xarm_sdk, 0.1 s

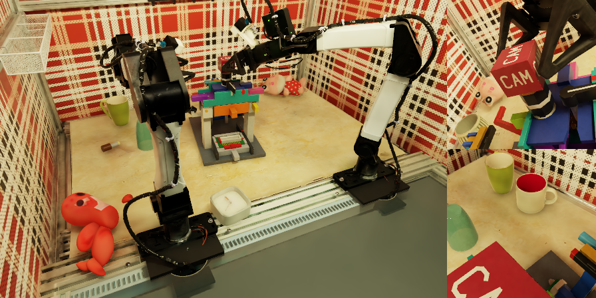R 356 -2 302, 67 62 -40, 67 -74 -1, 91. L 334 154 313, 16 -98 -9, -89 -10 -45, 50. Camera -517 394 640, 75 -32 -58, -39 -92 0
right.set_servo_cartesian([356.3, -2.0, 301.6, -178.7, -66.1, 41.0])
right.set_gripper_position(846)
left.set_servo_cartesian([334.0, 154.0, 312.5, -101.6, -62.6, -160.6])
left.set_gripper_position(466)

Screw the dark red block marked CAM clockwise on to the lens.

right.set_servo_cartesian([352.1, 9.4, 302.3, -180.8, -66.9, 59.5])
right.set_gripper_position(848)
left.set_servo_cartesian([334.2, 153.9, 312.3, -101.7, -62.7, -160.6])
left.set_gripper_position(463)
